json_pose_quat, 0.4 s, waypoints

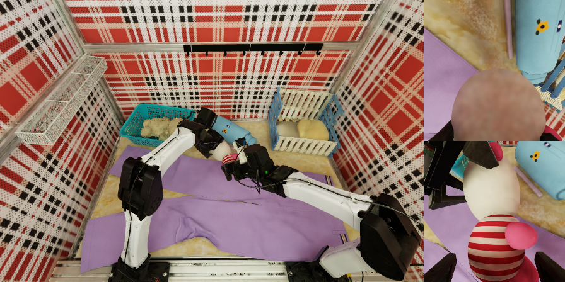R 355 -35 152, 62 45 -64, 42 -88 -22, 89. L 454 36 143, 33 -40 -86, 56 -65 52, 61. Camera -50 55 797, 64 0 -77, -1 -100 0
{"right": {"position": [0.355, -0.035, 0.152], "rotation": [0.188, -0.892, -0.157, -0.379], "gripper": 0.089}, "left": {"position": [0.454, 0.036, 0.143], "rotation": [0.253, 0.904, 0.332, 0.090], "gripper": 0.061}}

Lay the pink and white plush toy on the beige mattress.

{"right": {"position": [0.372, -0.023, 0.132], "rotation": [0.205, -0.889, -0.146, -0.383]}, "left": {"gripper": 0.019}}
